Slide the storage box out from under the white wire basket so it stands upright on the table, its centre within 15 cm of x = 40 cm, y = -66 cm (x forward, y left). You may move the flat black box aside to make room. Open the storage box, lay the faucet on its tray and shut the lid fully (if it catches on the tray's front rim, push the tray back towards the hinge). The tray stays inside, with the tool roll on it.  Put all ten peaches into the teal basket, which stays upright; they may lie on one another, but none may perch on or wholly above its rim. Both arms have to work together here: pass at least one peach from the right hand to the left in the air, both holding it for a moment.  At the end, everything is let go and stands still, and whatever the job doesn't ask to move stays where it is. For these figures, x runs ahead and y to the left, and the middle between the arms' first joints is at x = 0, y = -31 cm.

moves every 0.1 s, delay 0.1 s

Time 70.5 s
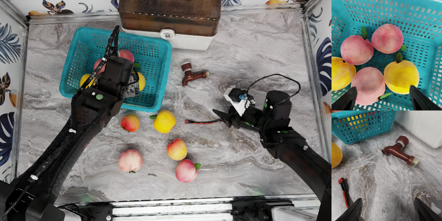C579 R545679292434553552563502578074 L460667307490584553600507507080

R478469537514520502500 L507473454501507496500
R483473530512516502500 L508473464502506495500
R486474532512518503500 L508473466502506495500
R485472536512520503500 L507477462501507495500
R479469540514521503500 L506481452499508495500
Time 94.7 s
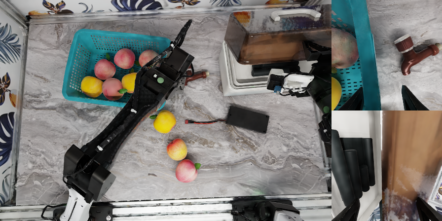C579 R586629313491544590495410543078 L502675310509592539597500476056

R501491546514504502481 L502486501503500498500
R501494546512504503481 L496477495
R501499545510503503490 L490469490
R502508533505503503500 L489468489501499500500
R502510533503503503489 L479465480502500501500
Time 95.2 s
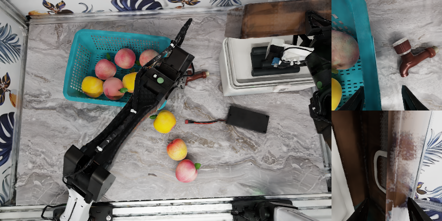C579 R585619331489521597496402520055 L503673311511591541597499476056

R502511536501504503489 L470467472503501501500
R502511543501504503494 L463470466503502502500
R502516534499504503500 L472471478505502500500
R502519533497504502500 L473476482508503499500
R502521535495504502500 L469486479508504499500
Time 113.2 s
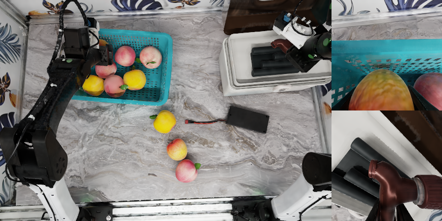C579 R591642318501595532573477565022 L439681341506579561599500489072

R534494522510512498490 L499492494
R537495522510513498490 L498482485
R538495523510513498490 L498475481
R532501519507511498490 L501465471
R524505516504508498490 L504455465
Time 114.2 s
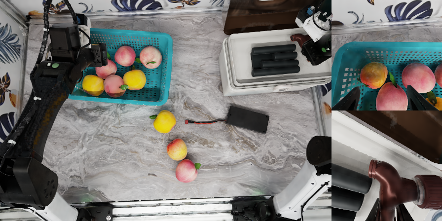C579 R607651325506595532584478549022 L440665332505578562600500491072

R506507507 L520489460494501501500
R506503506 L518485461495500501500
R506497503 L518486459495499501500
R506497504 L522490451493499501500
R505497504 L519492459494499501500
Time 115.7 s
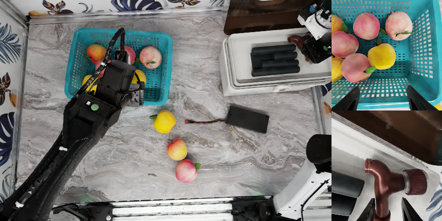C579 R609650327508593535585475547038 L470659297506587548599499489076

R487463481514505503500 L513499451493498503512
R489466490513504503500 L510498458494498503500
R486476490513505506500 L510500457493498503500
R482488488511506508500 L509501457493497503500
R478497479510507511500 L512502452493497503500
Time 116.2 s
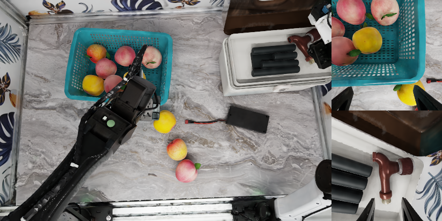C579 R606642320508589544588472539038 L479660286506590544599499490092

R482491486510506509500 L508500459494498503500
R482485489512506509500 L506501459494498503500
R480485489513507510500 L505502458494497504500
R476492481512508512500 L509503453494498504500
R480491486510505510500 L506502460495499504500
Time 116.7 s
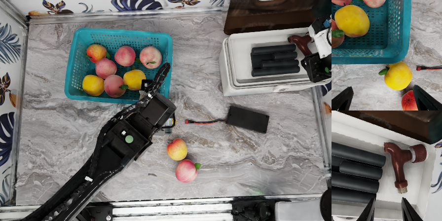C579 R602644312504587549594480528038 L488661275506592539600498490092

R479488488511505510500 L505503460494498504500
R478490488512506510500 L504504460494497505500
R474495480511507512500 L508506456493497505500
R478492485510505509500 L505505463494498505500
R479492487511505509538 L506507465494498505500
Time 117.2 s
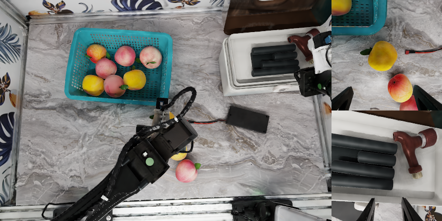C579 R597644303500583555598488517038 L497662261506594534599497490092

R480498486511505510538 L506508466494497505500
R478505482509505511521 L508509464494498505500
R480501485509505510500 L507508466494499505500
R484500492509503507500 L502512476495498505500
R488503495508501504500 L497515485496498505500
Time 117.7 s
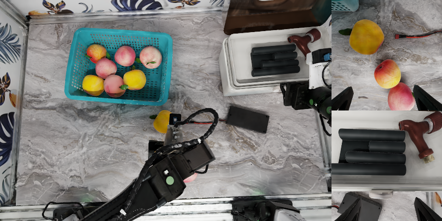C579 R592647296497579561600497508076 L505665251506595530600497491092

R491507497506500503500 L494517488496498505500
R492506497505499502500 L495516489497499505500
R492503498505498502500 L494516489497500505500
R492501498505498502500 L493517488497501505500
R492500498505498502500 L491517488497501505500
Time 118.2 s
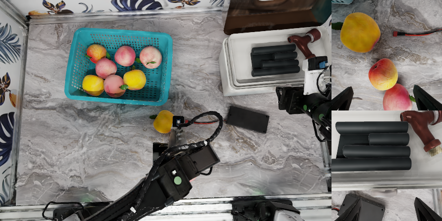C579 R591651294497578563600499506076 L507669250505596529600497493092

R493501497504498501500 L491516488496501505500
R493502496504498501500 L492516488496501505500
R493500497504498501500 L491514489496501505500
R494498497504498501500 L490512488496501506500
R494495499504498501500 L489509488497501506500
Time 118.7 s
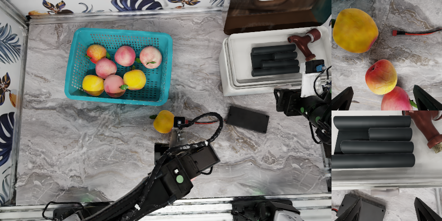C579 R591654294497577563600499506076 L508672250505596529600496494092

R494495498503498501500 L489508488497502506500
R494496498503498501500 L488507488497502505500
R494496498503498501500 L488507489497501505500
R494496498503498501500 L489506490497501505500
R495498499 L493501494498501503500
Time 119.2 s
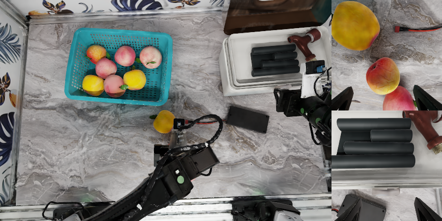C579 R590653293496576565600500506076 L507674249503596528600499493092

R497499500 L495500496
R498501500 L496499497
L497499498
L499498499
L500498500
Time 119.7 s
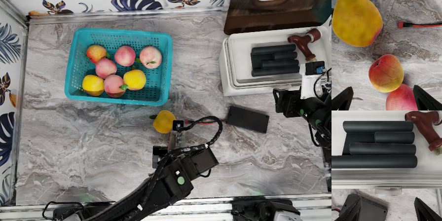C579 R589652293495575566600500508076 L506674247501597526600501493092

L500497500
L500497500
L501497501
L501497501
L501497501
L501497501
L501498501
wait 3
R500501510499501500500 L501512501
R500503520 L501525501
R500503529 L500537504
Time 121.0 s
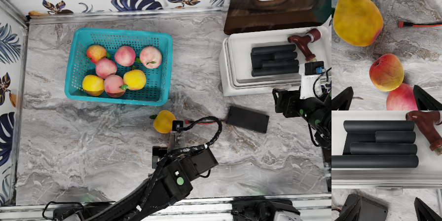C579 R589653294494575565600501508076 L505675247501597526600501493092

R503501535 L503544508
R505496527502503499500 L506545512
R505494518502503499500 L507547513
R505492513503502499500 L504535512500500500487
R504491513503502499500 L504522509500500500487
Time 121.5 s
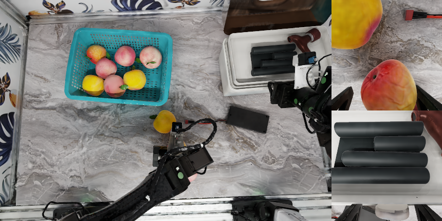C579 R588656300494578563600502507076 L505688248501597526600501492089

R504491513503501499500 L503513506500500500492
R504491513504501499500 L501511504
R504491512504501499500 L500512503
R504491512505501498500 L500512503
R504490497505501498500 L499511502500500501460
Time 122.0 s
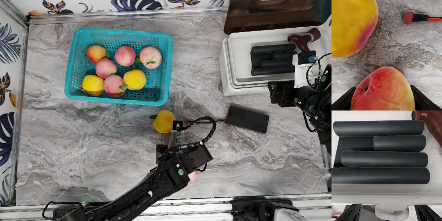C579 R588656300494579561600502507076 L506690249502596526600500492080

R505489483505501499500 L499507501500500501460
R504468484506500497500 L499488497500500500460
R503449486504498496500 L498473492500500500460
R504453496502495492500 L496459492500499500460
R505467503500492488500 L494445494501499499460
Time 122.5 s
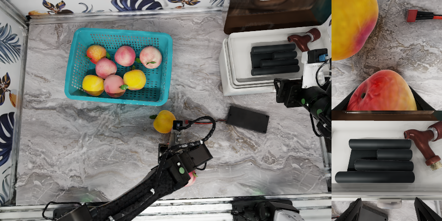C579 R588644301495572569600499508076 L506691249500597525600502491067

R504490500496491487500 L495441496501499498490
R505504502494491486500 L490442503
R504507506494490484500 L482448508
R503506508496490485500 L479454510
R504500513498488482500 L475455515
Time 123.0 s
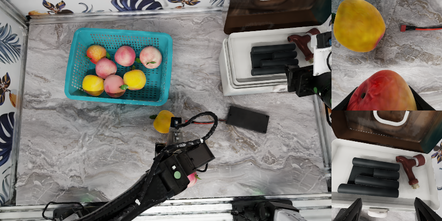C579 R590634307499568573597483517076 L504674251501597526600501492067

R506496518501487479500 L475455517
R507492523503485477500 L483464511
R507491526503484476500 L490473503
R507491527504484475500 L496481497501502499490
R507490527504484475500 L499484495501502498490
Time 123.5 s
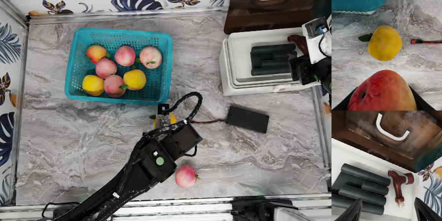C579 R592630317502563578586459530076 L496666257499597525600502494067

R506491526504484475500 L500484496502502497490
R506490527504484475500 L501484496502501497490
R506490528504484475500 L501485497502501497490
R506490528504484475500 L501491498
R507491528504484475500 L501496499
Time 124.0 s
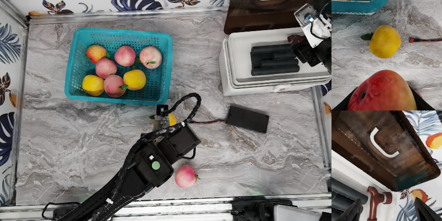C579 R593623330504553585564433539076 L495662256501597526600501493067

R507491527504484475500
R506492527504483475500
R505492527504482476500
R506492527503483476500
R507493527503483476500
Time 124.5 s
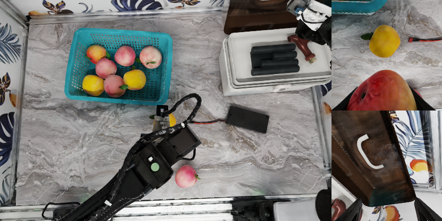C579 R594617343501543590534415540076 L496662256502597526600500493067

R506497532503483476500
R505503536503483476500
R504517538500487483500
R502528534498491489500
R501533527496495494500
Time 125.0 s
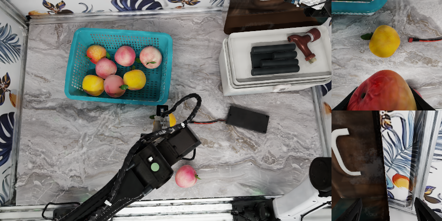C579 R595613359495533594504406534076 L496662256502597526600500493067

R500530520496496497500
R501525511497498498484
R500523505497498499484
R499523501497498499491
R499527500496498500500
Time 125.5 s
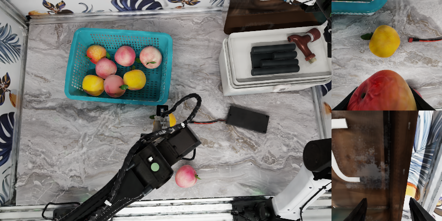C579 R596619366495533594499406533060 L496662256502597526600500493067

R499531499494498500500
R499529499495498500500
R499527499495498500500
R499530499495499501500
R498527498495499501500
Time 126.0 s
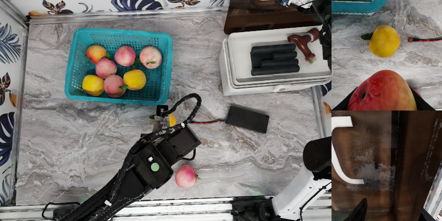C579 R596623366495532594498405532060 L496662256502597526600500493067

R498525498494499501500
R498521497494499501500
R498521497494499501500
R498521497494499501500
R499521497494499501500
R499520497494499501500
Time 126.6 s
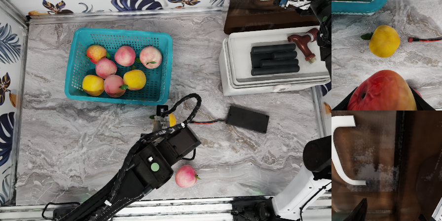C579 R596624367495532595498405532060 L496662256502597526600500493067

R498520496494499501500
R499520496493499501500
R499519496493499501500
R498519495493499501500
R499517496493499501500
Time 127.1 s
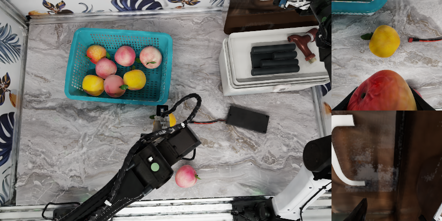C579 R596624367495530595498405530060 L496662256502597526600500493067

R499517496493499501500 L493496513501499501490
R498517496493499501500 L485493525502497501490
R499517496493499501500 L485493525502497501490
R499513488493499501500 L479495531502496502490
R499509479494499501500 L478495532502497502490
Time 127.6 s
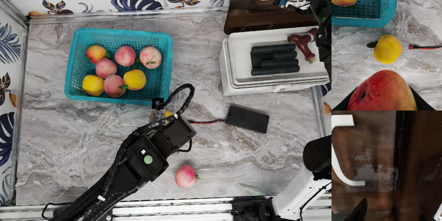C579 R596624367495530595498405530060 L493659262502596528600499495067

R499505472494499501500 L476493537503497502490
R499507477493499501500 L481497528502498503490
R499508474494498501500 L481499528501498503490
R500508468495499501500 L480501530501498504490
R499506458496498502500 L477500537501498504490
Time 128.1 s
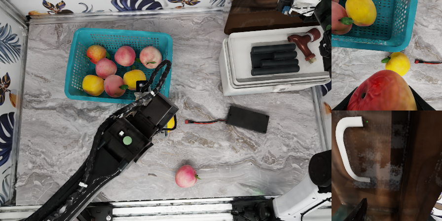C579 R596621359495529596498404529060 L485654272502595532600498500067

R498509468495498502500 L481505530500498505490
R499513469495498501500 L481508529499498505490
R500515467495499501500 L480509531499498505490
R500515457495499501500 L476508538500497505490
R499516467494499501500 L480509530500497504490
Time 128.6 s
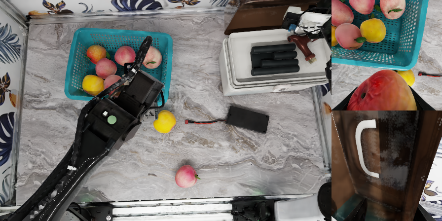C579 R597619345495527596498404527061 L478650284500593536600499504067

R499519469494499501500 L479511530500497504490
R500520467494499501500 L480512532500498504490
R500522458494499501500 L478512540501497504490
R499520469494499501500 L481513532500497503490
R499521472494499501494 L480516533500497503490
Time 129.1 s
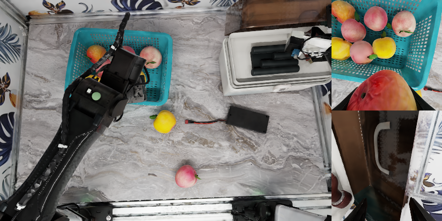C579 R598620331495528596498404528061 L470649296497592538600500509067

R500522472495499501494 L480516535501498503490
R500526464494499501500 L478517543502497503490
R499523473494499501500 L483517534501497502490
R499522477494499501495 L482519535502497502490
R500522477493499501495 L481520536502497502490
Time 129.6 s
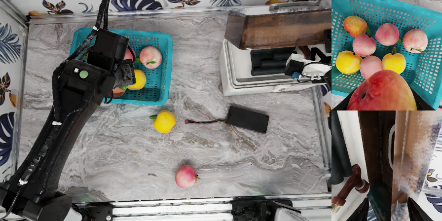C579 R599625319494530595498405530055 L461651307493592540599501514067

R500527471492499501500 L478521544503497502490
R499522478493499501500 L483520536502497502490
R499522481493499500500 L481521536502497502490
R499522483493499500500 L481521537502497501490
R499525480492499500500 L477522544503496501490
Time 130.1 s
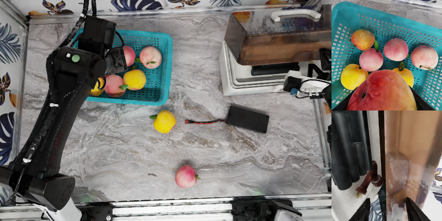C579 R599632310494536593499407536051 L455653318491590542598501518067

R499519486493499500500 L482523534502497501490
R499519488494499500500 L481529532501497502490
R499517489496499499500 L483533532501498502490
R499513490 L483534537502498501490
R499507491501498497500 L485543536
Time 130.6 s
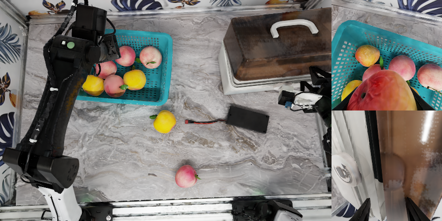C579 R600646302493550587501413550051 L448658330489589545598501522067

R501496496505498496500 L485549533501497501490
R503483502510498494500 L489544527
R502482497514499494500 L494547524
R501483491517500494500 L496549524
R504476495517500494500 L496539520
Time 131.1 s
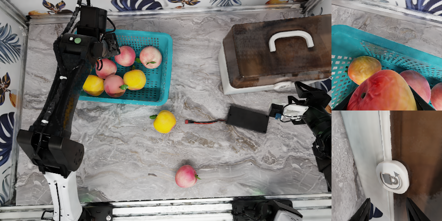C579 R597659295490557582502418558051 L445670338487589545597502524067

R502469494522500494500 L495532514
R500465491527501493500 L494524509
R491468485520501496540 L494520507500500501514
R485465488513502499540 L494521505499500501509
R480461492506503501525 L495509498498500501508
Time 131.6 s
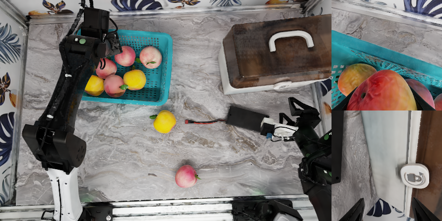C579 R593663284490550586502414550079 L445674341488587547597501524072

R474473486499504504500 L497498490
R475484481493506506500 L499487484
R479488480491508506500 L505477474498503501500
R480488480490509506500 L510464467500506500500
R481484481491510506500 L513454464502508499500
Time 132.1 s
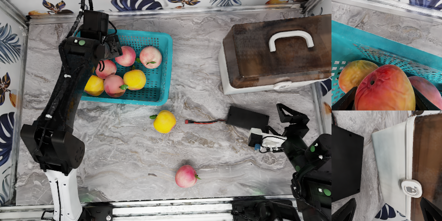C579 R579661275485558580506420559093 L444676337487589543597503524076

R490480489496510504500 L515456477505507499500
R490480490497511504500 L520466476505510498500
R487481489496510505500 L522479470503513499500
R480479487496509506500 L525487461501515499500
R487475493499509505500 L523483472503513499500
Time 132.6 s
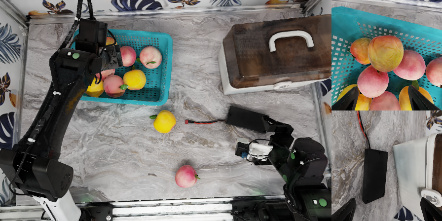C579 R569664265484572568512433573093 L448666324492589544599503513076

R487477492499511505500 L524478475506514498500
R485478491498511506500 L524479473506515497500
R477478488497510508500 L525483464505517498500
R485476495500510507500 L523483473504514498500
R484477495500511508500 L525484474505514497517
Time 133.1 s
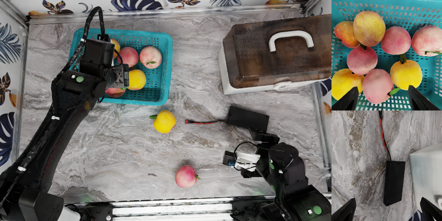C579 R560665255482581556516446583093 L456663310500589545600502496076

R481478494499512508500 L525487472505515497517
R474479491497510510500 L526491462503517498510
R480479497499510509500 L523489470504514498500
R480480497499512509500 L524489472505514497500
R475480495498511510500 L523492470504514497500
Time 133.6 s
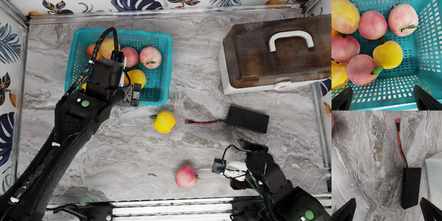C579 R552666246481587545522460589093 L465662298509588546598501478092

R467480492497510512500 L525497463503516498500
R474479498499510511500 L522495471503514498500
R473480498499511512500 L522495471504514497500
R470480496498511513500 L522498470504514497500
R462481492496509515500 L524501463503516497500
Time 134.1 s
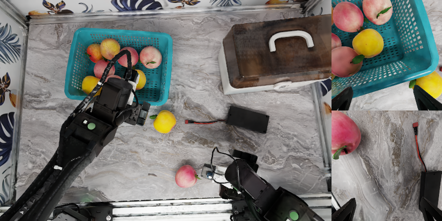C579 R544668238480593533528474592093 L472663286517588545593501462092

R467480497498509514500 L522498471503514497500
R465481496497509515500 L522499472503514497500
R462481493496509515500 L523501471504514497500
R458481491495507516500 L523504467503514498500
R461480494496507516500 L521503471503513497500
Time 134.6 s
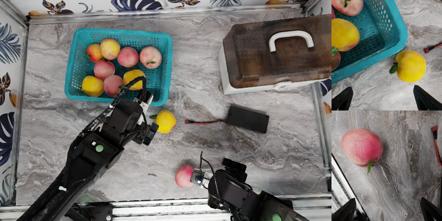C579 R536670230478595522534486593093 L480667273525587542584501446092

R464483500498507516500 L518504484503509497500
R465485505500506515500 L516506493503507497500
R466487508502505514500 L515507497503505497500
R468487509503504513500 L514509498502504497500
R470487510504503513500 L512512498501504498500
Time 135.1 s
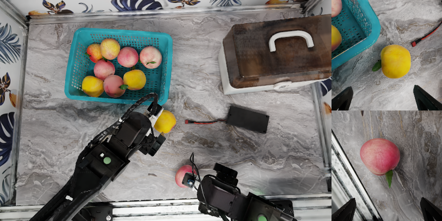C579 R530672225475596514539496592093 L485669268530586541579502438092

R473487510504503513500 L510513497500503499500
R474488509504503512500 L510511497500503499500
R476490508503502511500 L510511497500503499500
R476491508503502510500 L509511497500503499500
R478489509504502510500 L507509497500503499500
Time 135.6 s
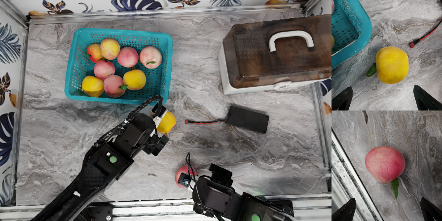C579 R526674224472595513541500591093 L488673268532585541577502437092

R479487509504502510500 L506507496
R481485510505502510500 L505504496
R482485510505501510500 L505504496
R483485510505501509500 L504504496
R483486510505501509500 L503505496
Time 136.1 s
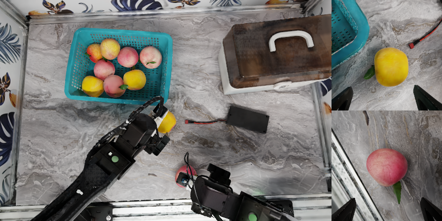C579 R525674224471595512542501591093 L489673268532585542577502436092

R485486509505501508500 L503504496
R488487508504501507500 L502503497
R491489506503501505500
R494491505502501503500
R496494503
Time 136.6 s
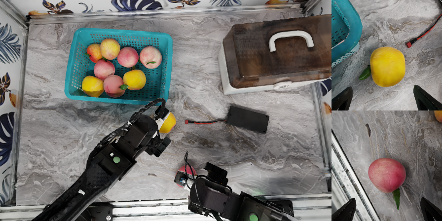C579 R522672226465593515542501591093 L490674267534585540576501435092

R499497502
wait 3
R502501499
R502501499
R502501499
R502501499
R502501500
hold
hold
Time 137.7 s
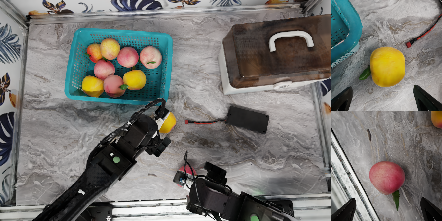C579 R521671226464592515542501591093 L490675267534585540576501435092

hold
hold
R495512503 L505510504499500500495
R490524505 L512520509499500500495
R485536508 L517530514
R484545508 L522530518
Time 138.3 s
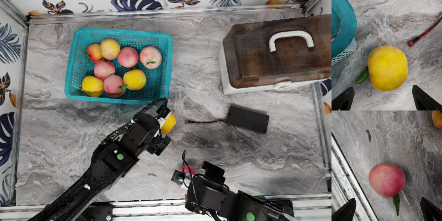C579 R519674227465592515542501591093 L490680268532587538575501434088

R487533507 L520514517503500497500
R484529508502500504500 L521508521505499496500
R482528509503500504500 L523505525506499495500
R487525507502500503485 L521501523505499495500
R494517504501500502485 L515498516504499496500
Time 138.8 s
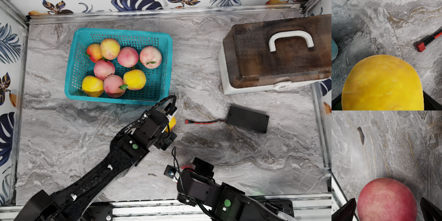C579 R514687229466593515542501591090 L495692272531588536575501434088

R497507502501500503492 L510491511504499496500
R499505501 L508490509503499496500
R501506499 L507490508503499497500
R503507498 L506491507502499497500
R503506497500499499460 L505492506502499498460
